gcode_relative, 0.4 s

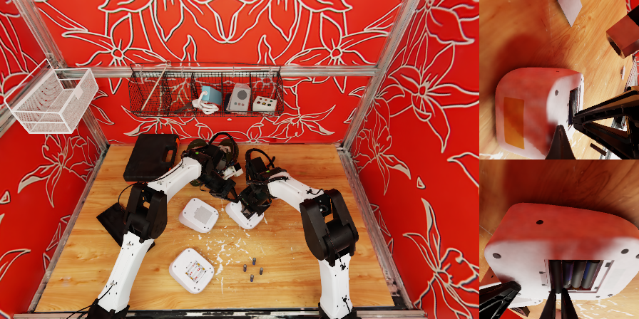R 370 -69 57, 8 38 -92, -66 -67 -34, 4. L 407 -34 66, -22 -68 -70, -50 -54 68, 0. Camera -110 -45 873, 67 0 -75, 0 -100 0

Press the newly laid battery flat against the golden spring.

T1 G91 G1 X-1.7 Y-2.1 Z-22.7 A-2.1 B1.9 C-0.1 S4.7
